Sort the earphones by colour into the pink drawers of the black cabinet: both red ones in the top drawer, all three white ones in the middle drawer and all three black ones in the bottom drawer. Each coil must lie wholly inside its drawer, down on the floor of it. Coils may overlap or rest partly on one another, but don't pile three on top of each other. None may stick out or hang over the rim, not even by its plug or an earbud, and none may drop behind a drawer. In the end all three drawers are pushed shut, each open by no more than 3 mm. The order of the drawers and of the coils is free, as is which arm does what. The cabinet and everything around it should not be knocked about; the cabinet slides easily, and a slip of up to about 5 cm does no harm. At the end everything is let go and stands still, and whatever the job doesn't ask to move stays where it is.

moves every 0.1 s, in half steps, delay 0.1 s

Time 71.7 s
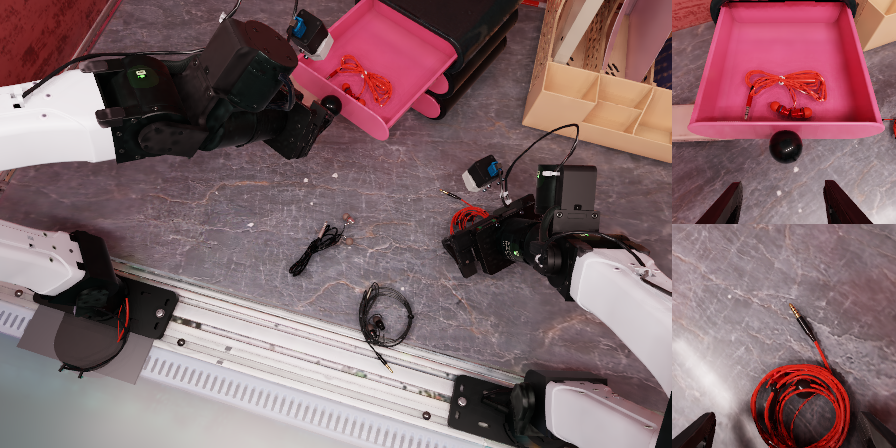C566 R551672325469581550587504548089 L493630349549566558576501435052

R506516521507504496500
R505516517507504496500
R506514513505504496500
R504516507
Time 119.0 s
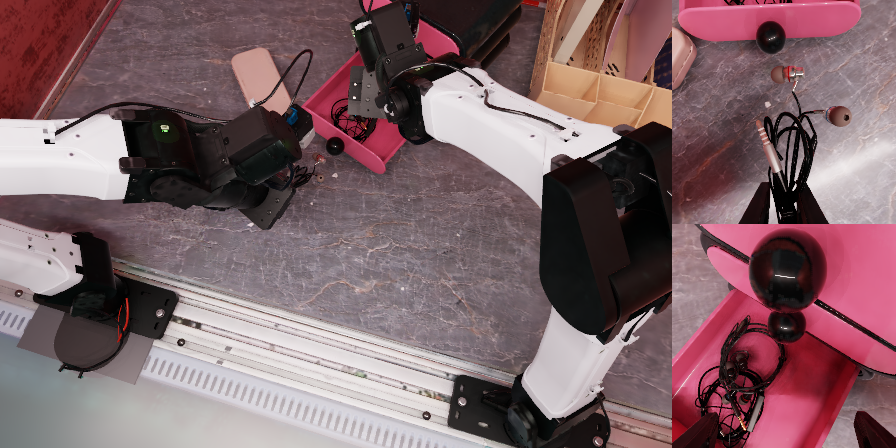C566 R525650370509575565599497490085 L481654334532587538575501434015

R563478441505494503500 L547464566498508501490
R562482439502494501500 L555472564496506501490
R562484439502494501500 L562478560496506501490
R560488440502494501500 L566482558
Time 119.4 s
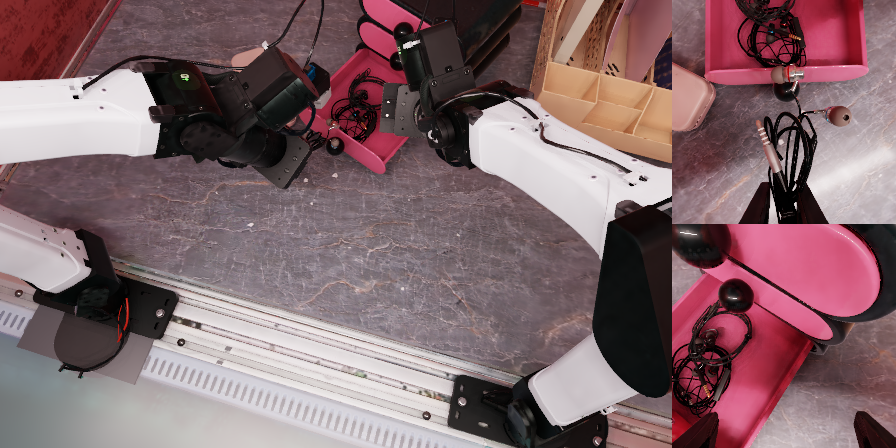C566 R536648362507575566600498491085 L489650346531587537575501434015

R561492437502494501500 L569486555498504499490
R561492437501494502500 L571488553498502499490
R559492436501494502500 L575490552498500499490
R559494436500492500500 L577494551
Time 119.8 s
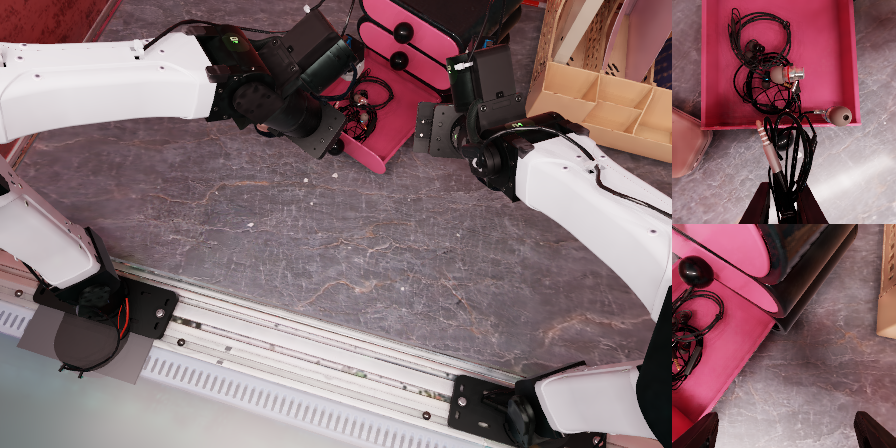C566 R546647353506574567600499491085 L500648355531587538576501435015

R558500432498492501500 L577498551498498499490
R558504432498492499500 L574502548
R535506447496492499500 L548504532
R529510448494492500500 L543506528496498501490
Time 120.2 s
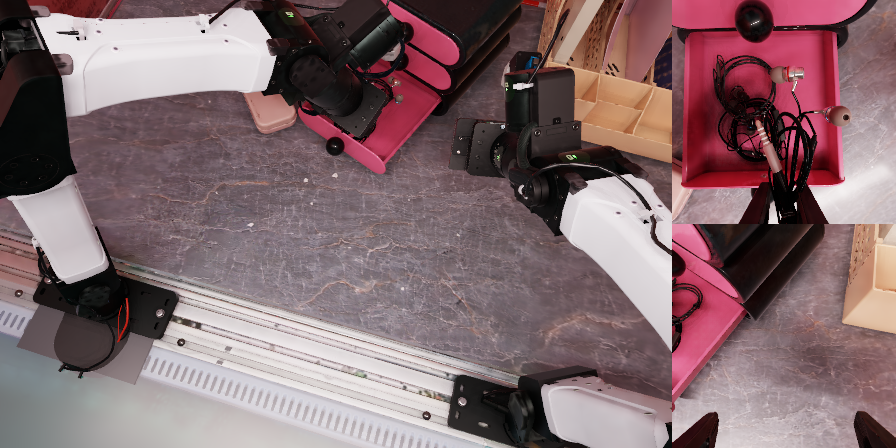C566 R557645346506572569600499491085 L512649363531587538576501435015

R527514449494492500500 L540506524
R532518443492494500500 L548504530498496501490
R524514452494494500500 L533506522
R515514458494492500500 L516516512
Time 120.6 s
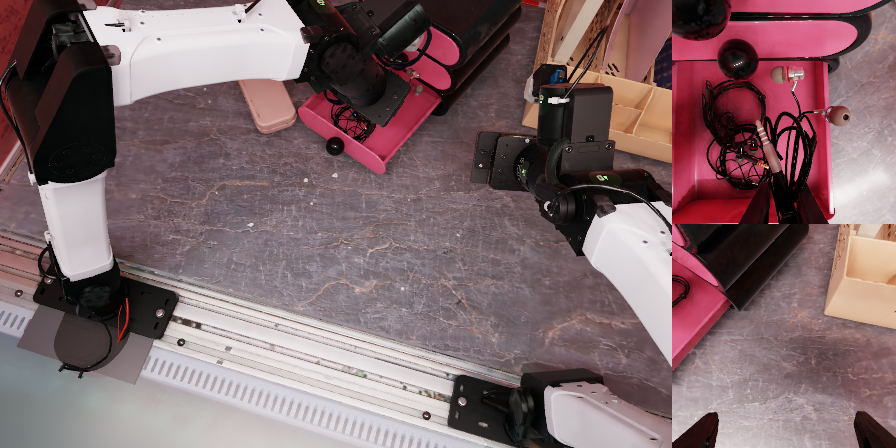C566 R562644342506572569600499493085 L519649366531587538576501435015

R512516461492492502500 L507522509
R513518459492494502500 L507524509
R512516461492496502500 L507526509
R508516462494496502500 L507528509
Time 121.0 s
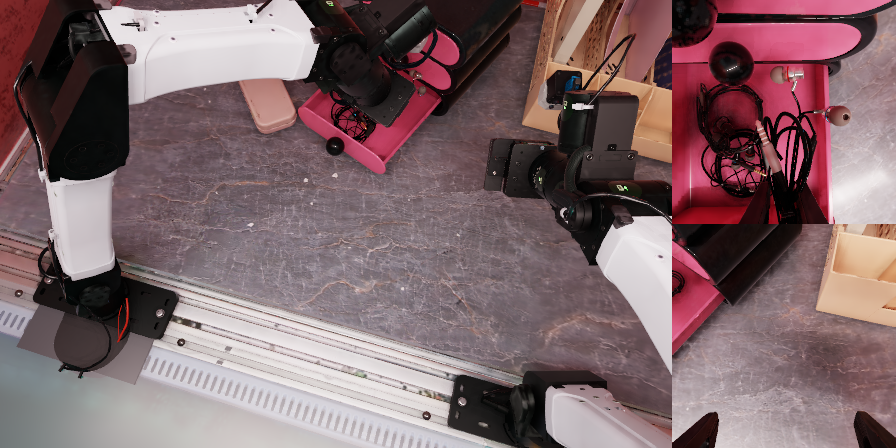C566 R565644339504573568600499494085 L519651367530588537576501436015

R507516465494496502500 L507530509
R507516465494496502500 L505532509
R505516467494496502500 L505532509
R502516470492496502500 L504526507
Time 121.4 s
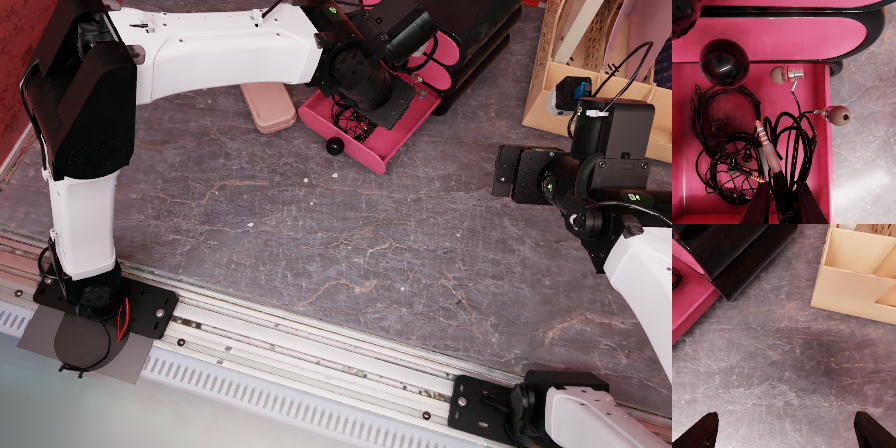C566 R567644337504573569600499495085 L520654367531588537576501436015

R497518474492496502500 L502518508
R495516474494498502500 L502514506
R494516477494498502500 L502514506
R496514478 L500516506
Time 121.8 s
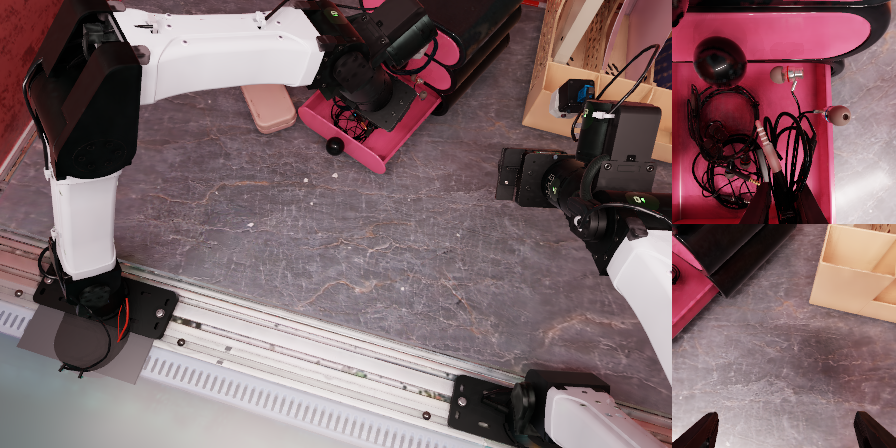C566 R567644337504573568600499495085 L520654367531587538576501436015

R496516478494498502500 L499514504
R495514481 L499510504
R496510487 L499504504
R498504494
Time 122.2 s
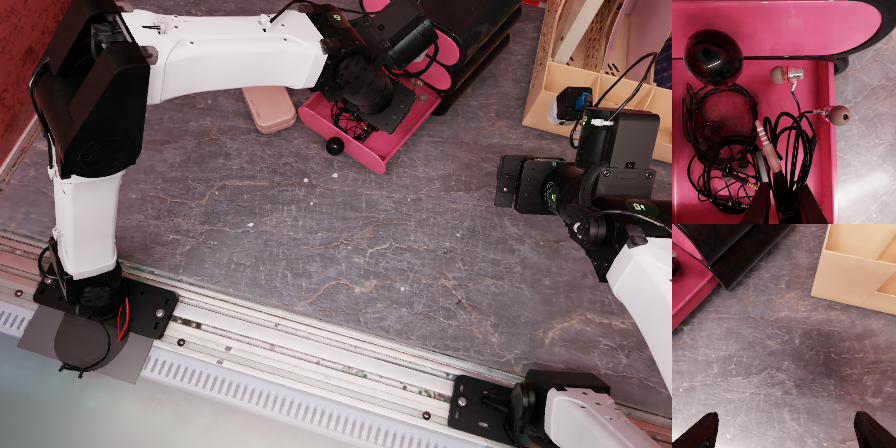C566 R567646334503575566600500496085 L520656367530588537577501436015

hold
hold
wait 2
L499508496499488498490
L498518492499478498490
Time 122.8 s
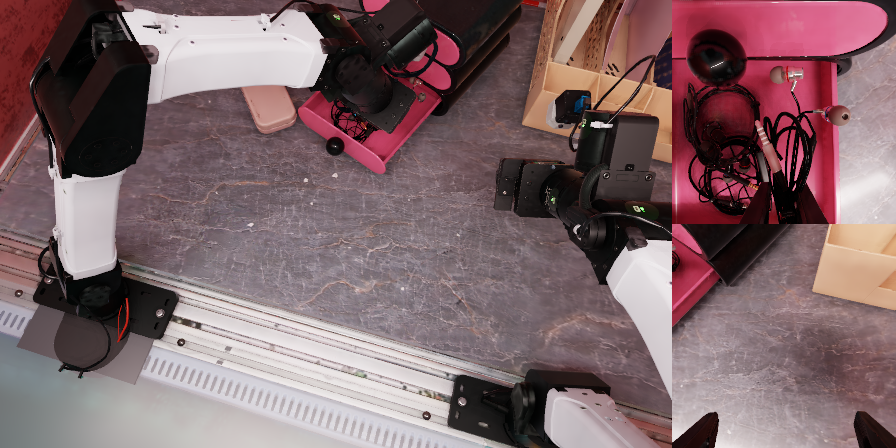C566 R567646334503575566600500496085 L520656368530588538578501437015

L497534490500480500490
L497548490499486502490
L501550489
L504544493
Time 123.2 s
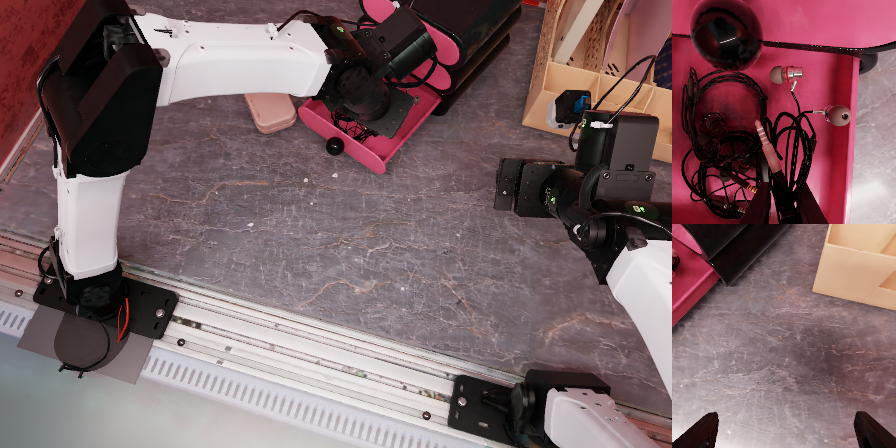C566 R567646334503575566600500496085 L518663368526588539583501444015

L507532496
L512524497
L512514497
L507510496
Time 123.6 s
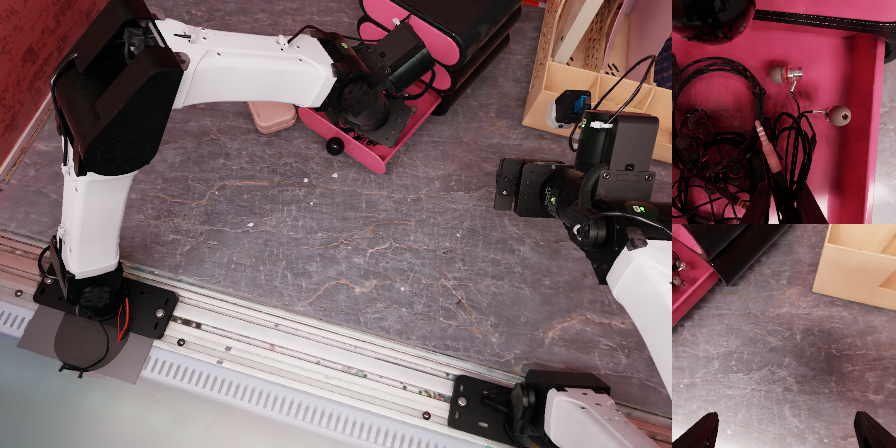C566 R567646334503575566600500496085 L519667368526588540584500445015

L504506493
L502504491
L500506492501502502516
L500506492501502502516
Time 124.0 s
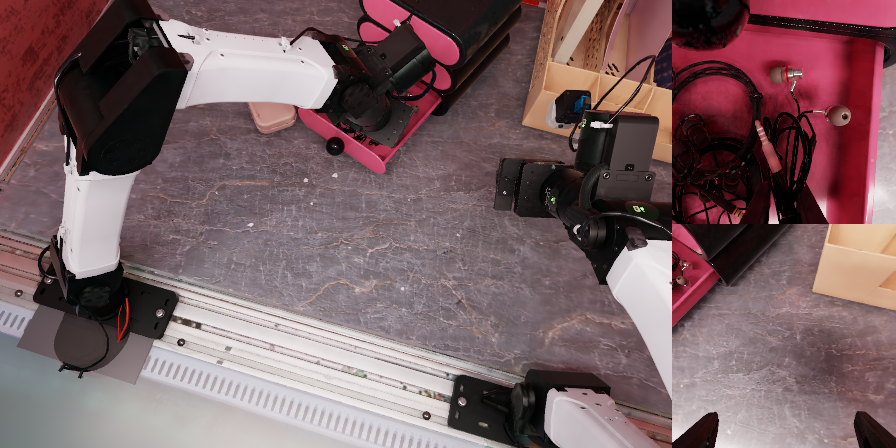C566 R567646334503575566600500496085 L519667368526588540584500445017

L500504492501502502513
L502502493
L498478492
L492456494
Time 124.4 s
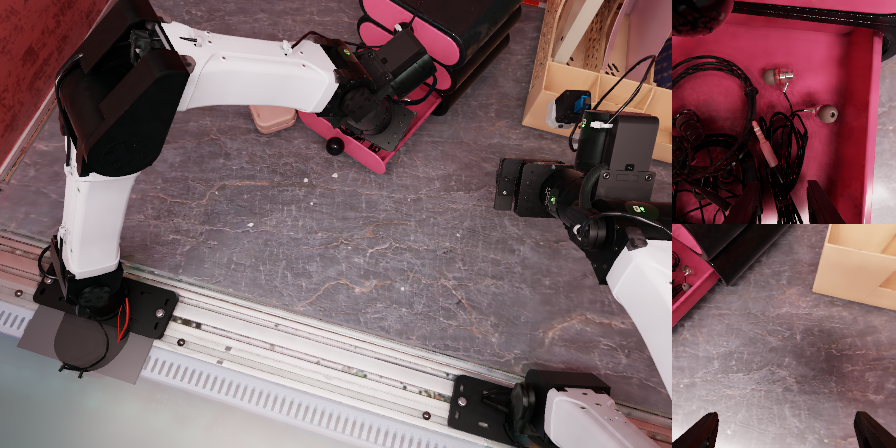C566 R567646334503575566600500496085 L520668367526588540583501445030

L492434494
L495410497
L502380501504500493500
L502364501504500493500
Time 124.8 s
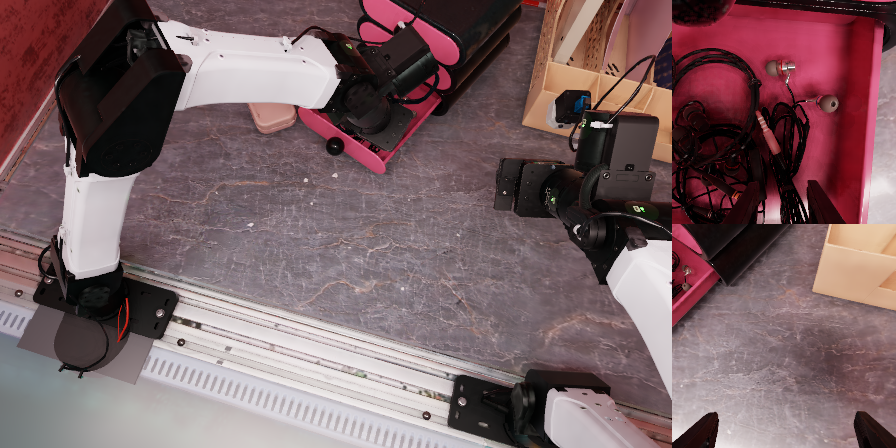C566 R567646334503575566600500496085 L519663367523589539583502444030

L476390490509504489500
L451424474515506486500
L429456462519510486534
L438466465522512481534
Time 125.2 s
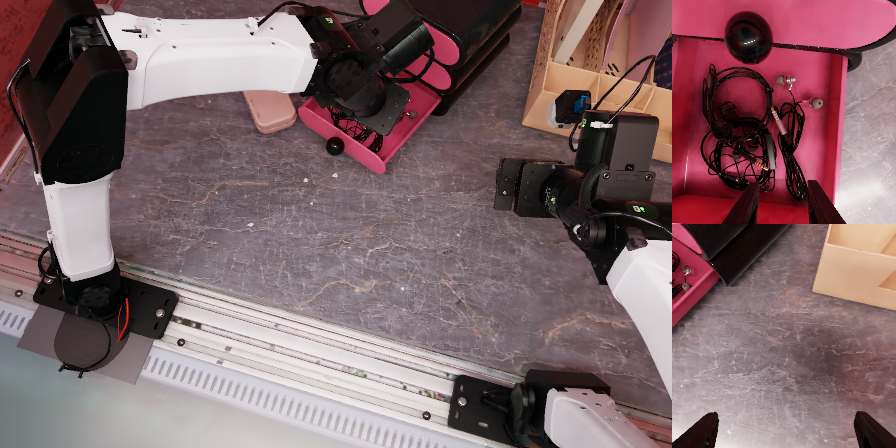C566 R567646334503575566600500496085 L512654363526587541583502444044

L456462477527512476520
L462462482529512471500
L464466483531514471500
L467470484531514471500
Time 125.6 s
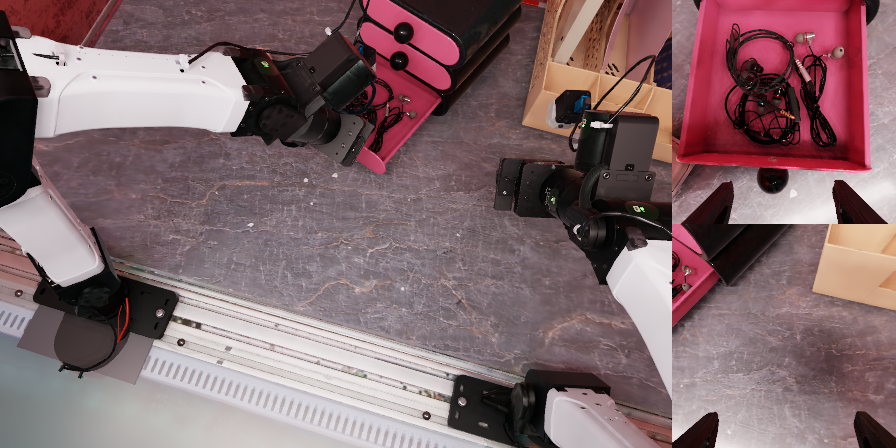C566 R567646334503575566600500496085 L500656356534581547580502440063

L488466495526512474500
L498468499524510475500
L500472500524510475500
L490482494521510478500
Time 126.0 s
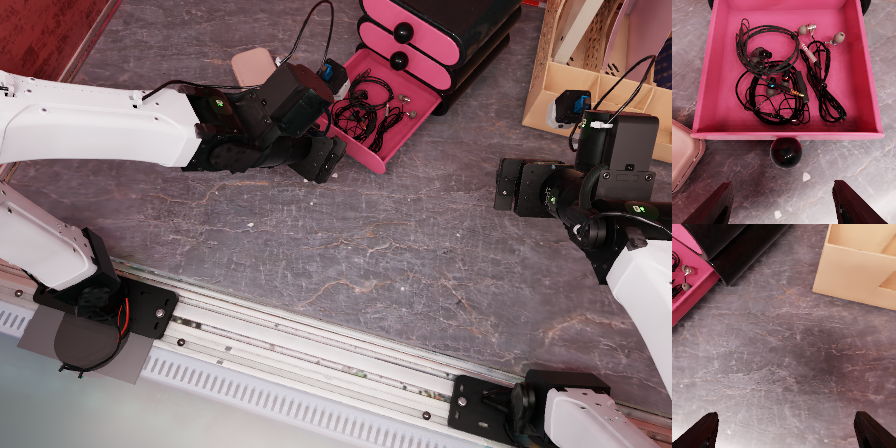C566 R567646334503575566600500496085 L495658353542574552577501436063

L497476497517508481500
L512472507516506483500
L520474511512504484500
L517482510509504489500
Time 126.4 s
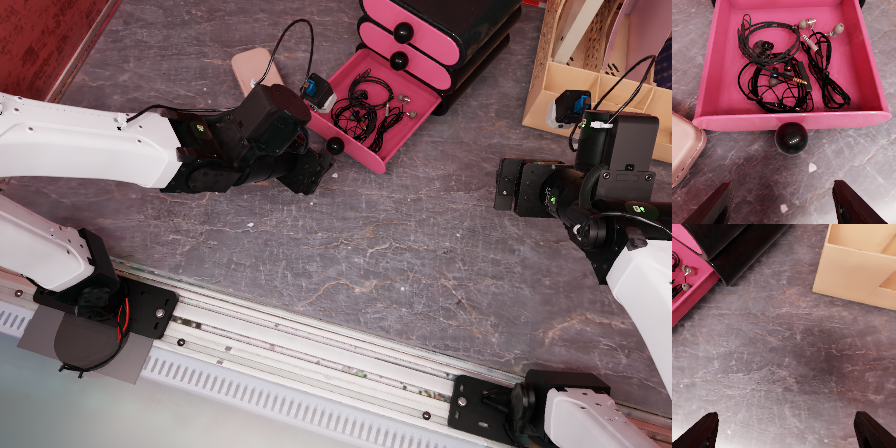C566 R567646334503575566600500496085 L493659352546570555576501435063

L512492507508502492500
L510500507507502494500
L508506506505502495500
L510504506505502495500
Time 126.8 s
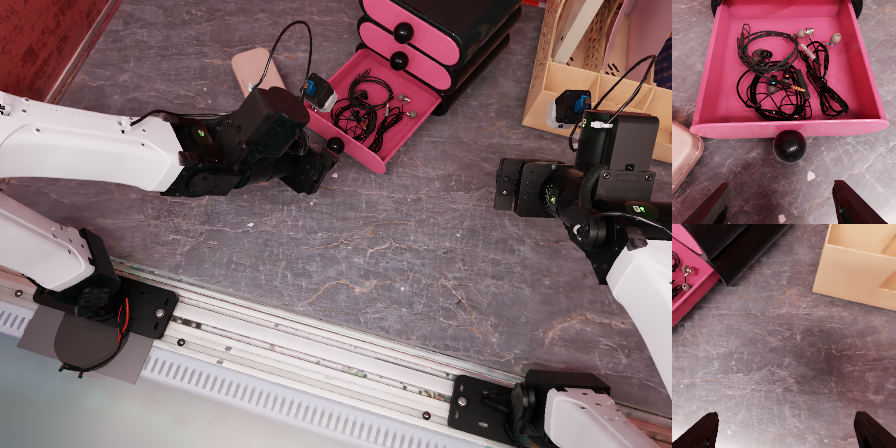C566 R567646334503575566600500496085 L493660353547568556576501435063

L510496506505504495500
L510490506505504495500
L508486506505502495500
L507488504
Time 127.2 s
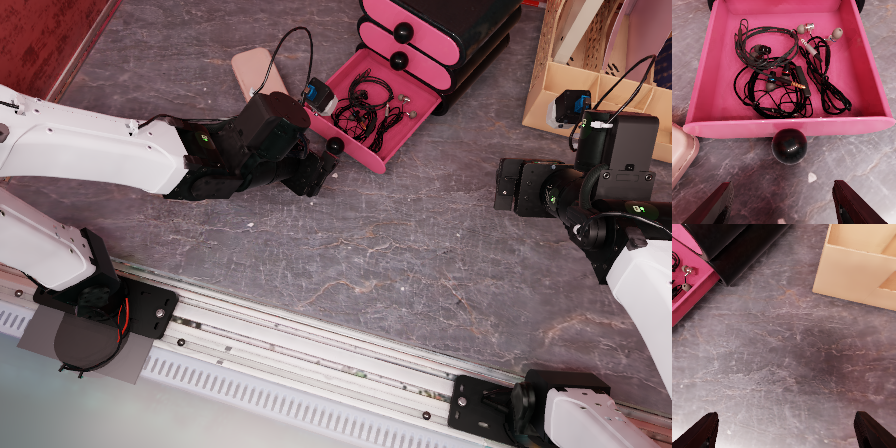C566 R567646334503575566600500496085 L494661353548567556576500435063

L505490505
L505492503
L502494501
L502496499
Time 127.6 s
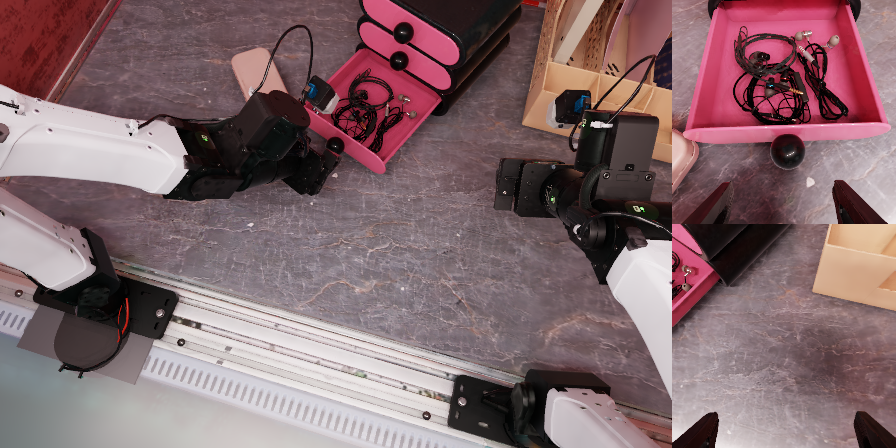C566 R567646334503575566600500496085 L495660354549566557575500434063

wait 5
L508504506
L516512512
L522518519501502498500
L527524522503502497500
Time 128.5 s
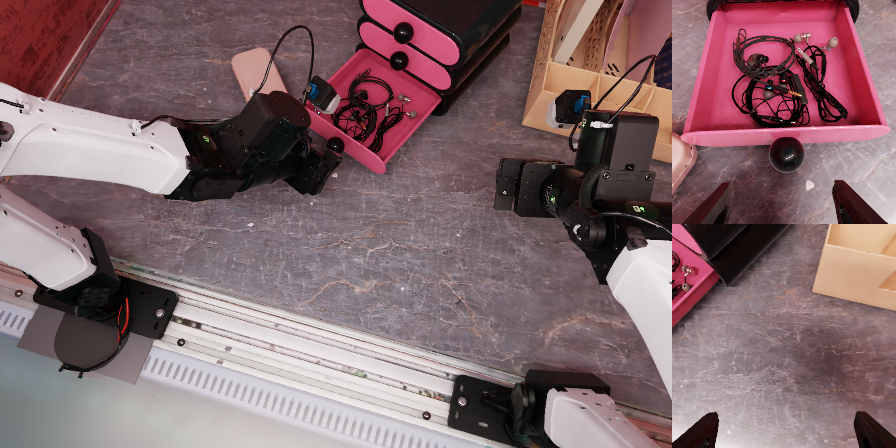C566 R567646334503575566600500496085 L495662354549566557575501434063

L530516527505500495500
L535512528506500492500
L544502540509500489500
L554492553512500484500
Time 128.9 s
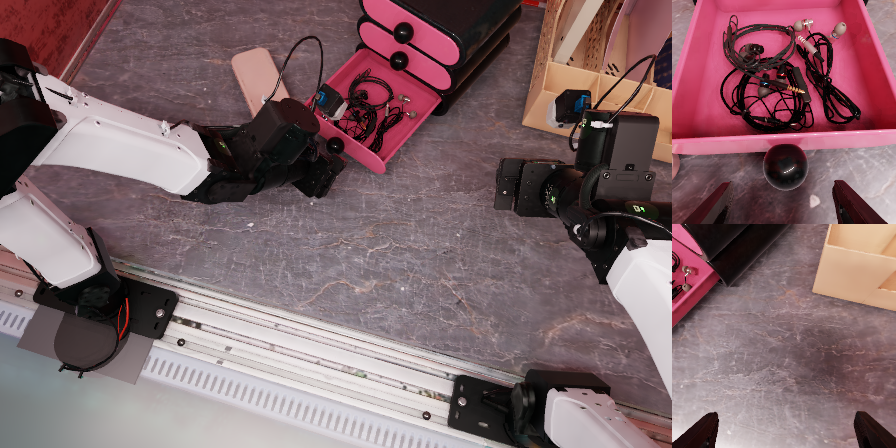C566 R567646334503575566600500496085 L498668356549566557575502434063

L564484565516500481500
L567480571519500478500
L570480572519502480500
L570480572519502480500
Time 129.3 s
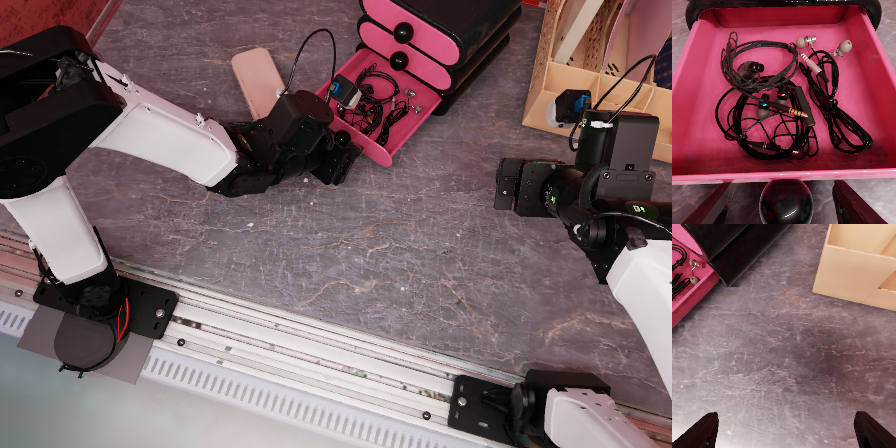C566 R567646334503575566600500496085 L505669365552559562576502435063

L572478571519502478500
L572480571519502478500
L571480569519504478500
L571480569519504480500
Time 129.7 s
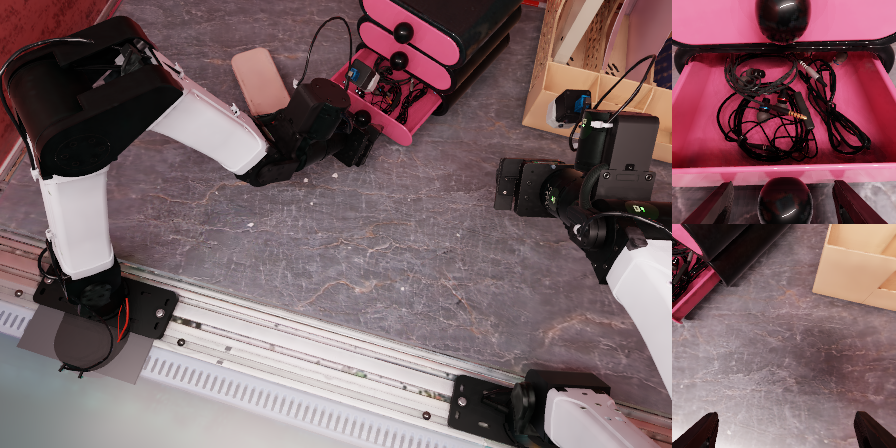C566 R567646334503575566600500496085 L514669376555550566576502435063

L569482568519504480500
L569482568519504480500
L560484560519504480500
L554484551519504480500
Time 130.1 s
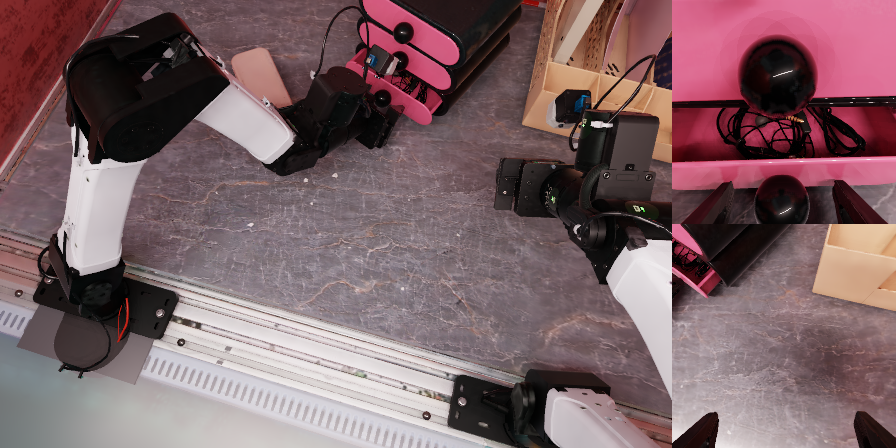C566 R567646334503575566600500496085 L523669385559540570576501435063

L542486538519504480500
L533484528519504480500
L525486522519504480500
L522484521519502480500
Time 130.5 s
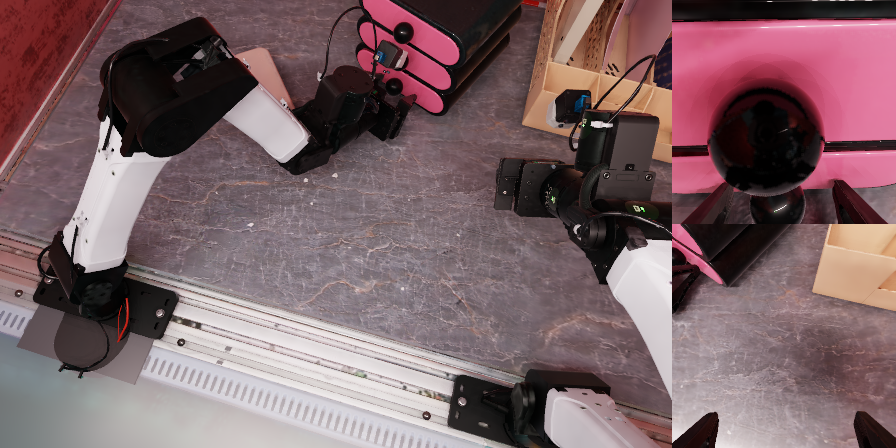C566 R567646334503575566600500496085 L527669389562531572576501435063

L520484519515502486500
L520484521511502489500
L517484518508502492500
L517484516506502492500
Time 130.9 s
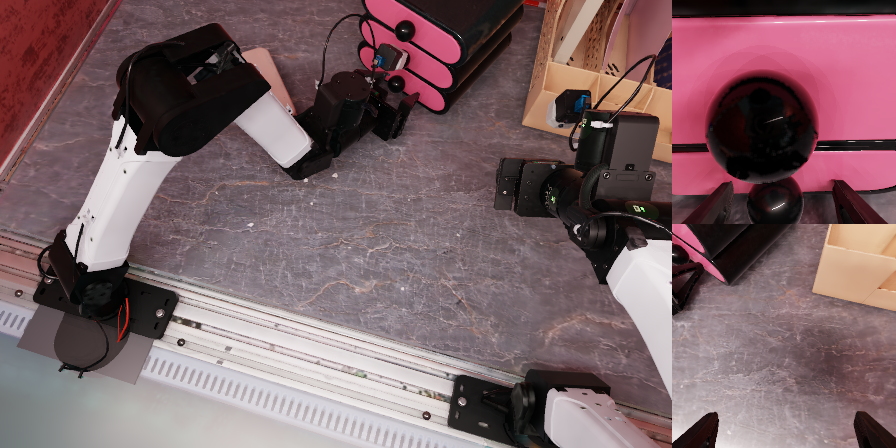C566 R567646334503575566600500496085 L528669390563526573576501435063

L514486513506502492500
L514486513504502493500
L496482493504502493500
L478480473504502493500
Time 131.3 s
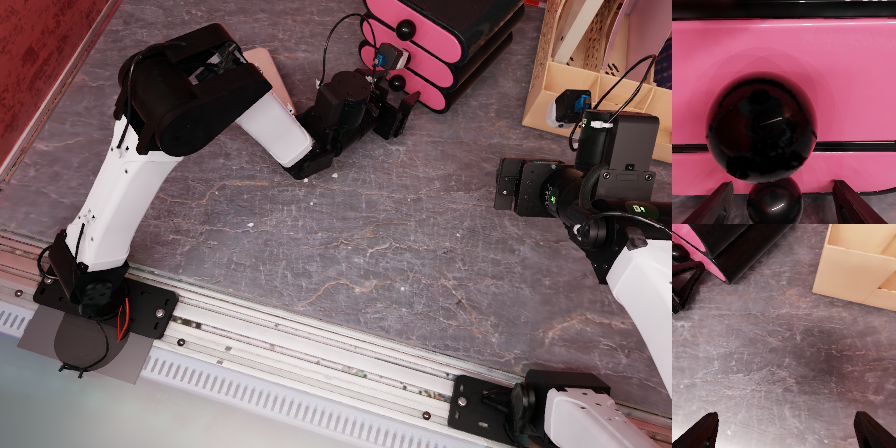C566 R567646334503575566600500496085 L528669391563525574576501435063

L461472457504502493500
L454464446503502495500
L462440452506502492500
L472436458507500490500
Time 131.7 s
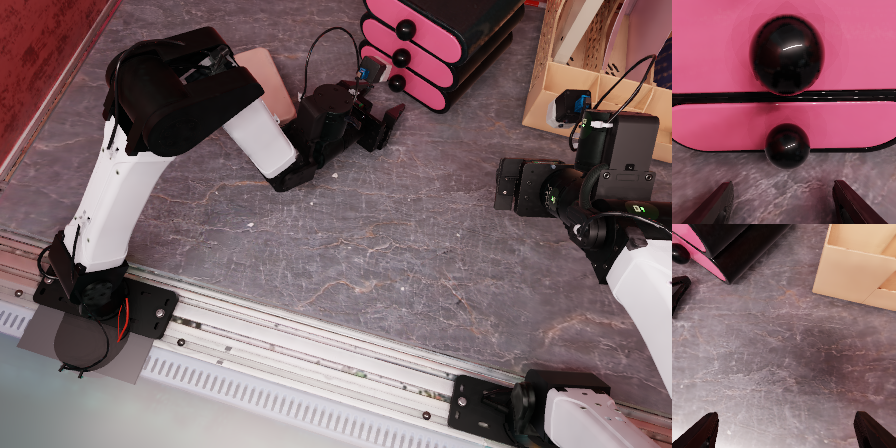C566 R567646334503575566600500496085 L520669384563526573575502434063

L477448463506500492500
L485464475505500495500
L484472480
L485474483
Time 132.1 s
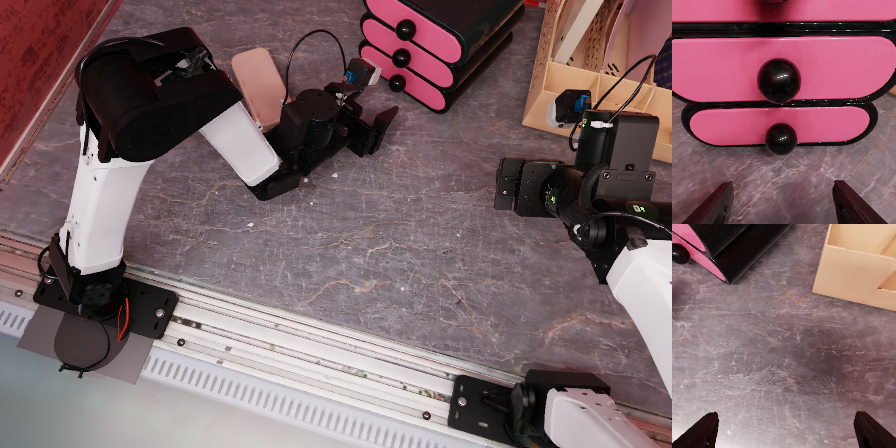C566 R567646334503575566600500496085 L518664379565523573574501433063

L484474481
L487472483
L487472483
L487474483
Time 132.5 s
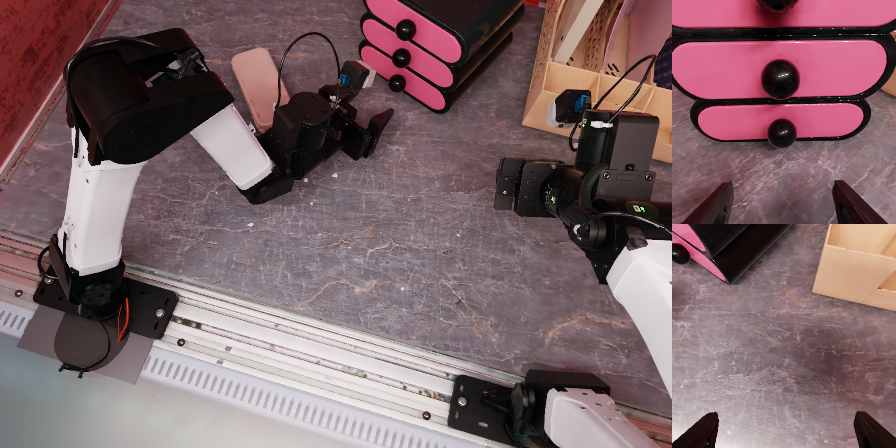C566 R567646334503575566600500496085 L515663377565523572574501433063

L487476483
L490478486
L491480490
L495482495
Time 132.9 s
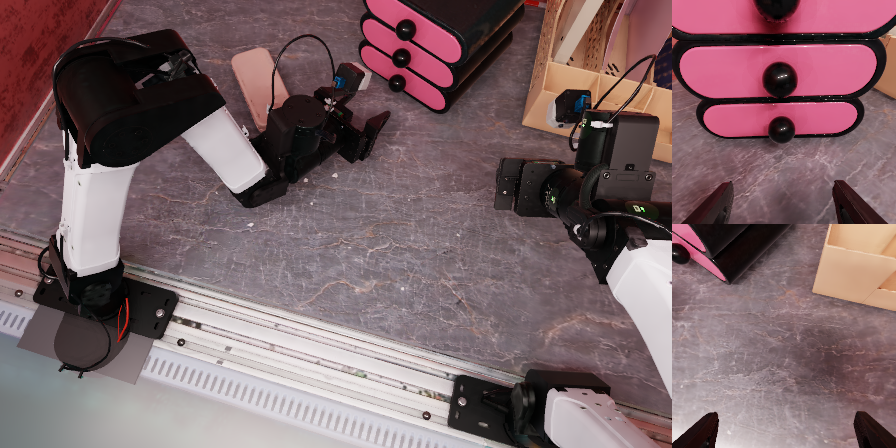C566 R567646334503575566600500496085 L514662375565523573574501433063

L496484495
L497484497
L497484497
L497486497
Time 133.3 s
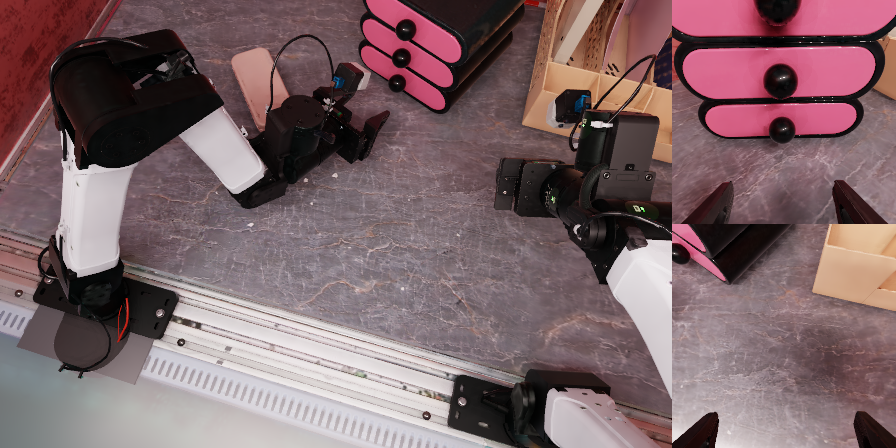C566 R567646334503575566600500496085 L514661375565522573575501433063

L498492499
hold
hold
hold
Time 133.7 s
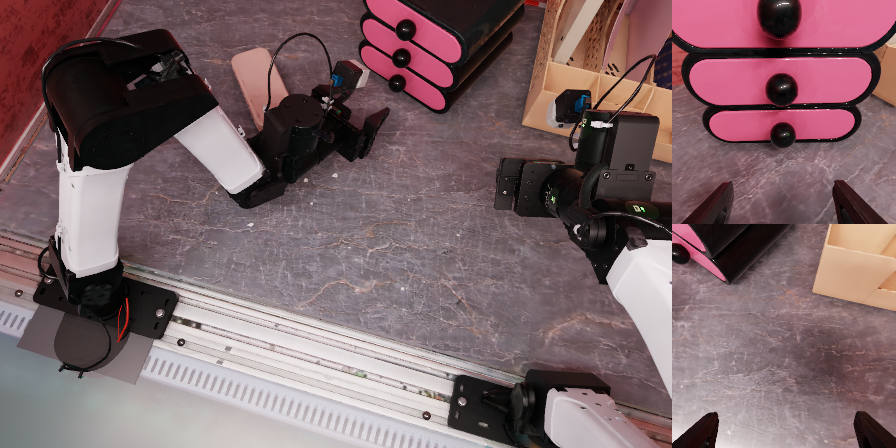C566 R567646334503575566600500496085 L514659375564521573575501434063

hold
L484494502486490502526
L469486507474480503526
L453482511464470506515
L446490513459466509500
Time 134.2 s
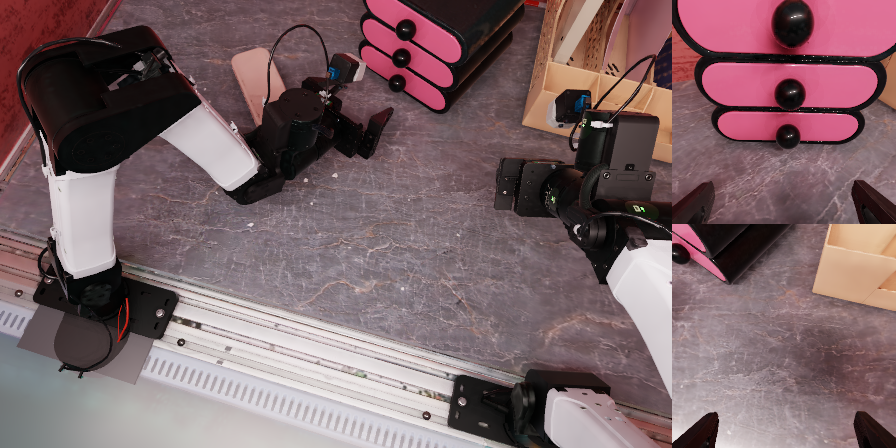C566 R567646334503575566600500496085 L511654376560524576579496439089

L441510512452464515500
L438520515449462518500
L435522514449462518500
L430522515449460518500
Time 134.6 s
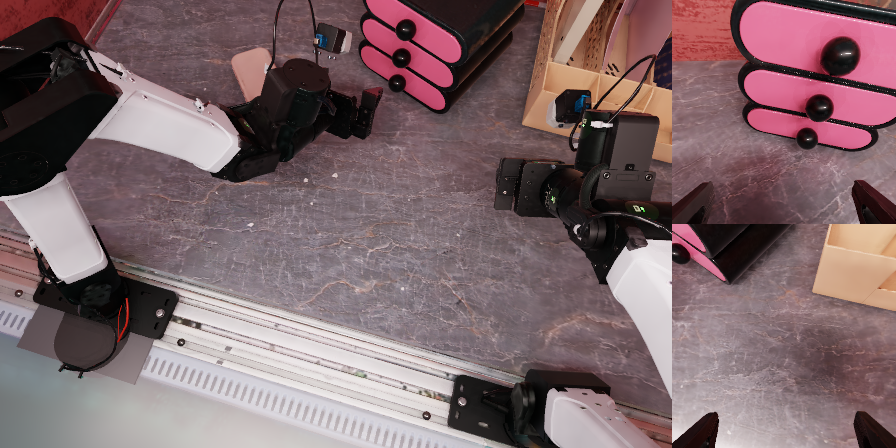C566 R567646334503575566600500496085 L505649377548540578587487453089

L423526515449460518500
L421524514447460519500
L422524511449460516500
L422522511449460516500
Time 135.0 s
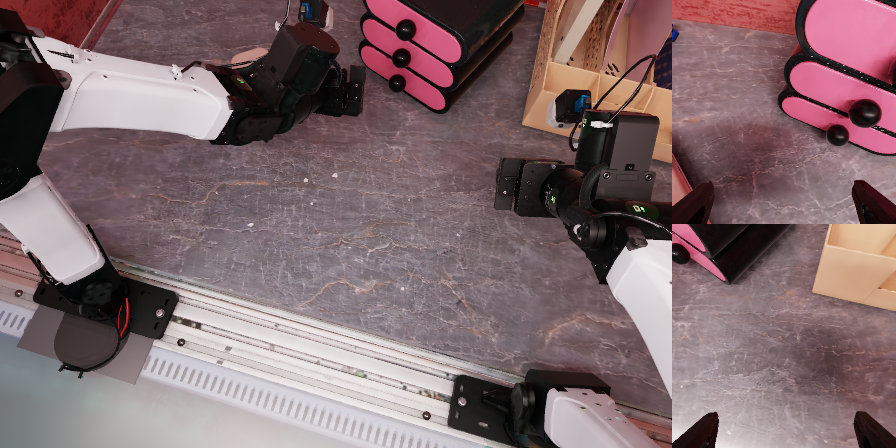C566 R567646334503575566600500496085 L497649381532559575595483473089

L421526507449460516500
L423530507449462516500
L424540504447464517500
L426552502443464518500
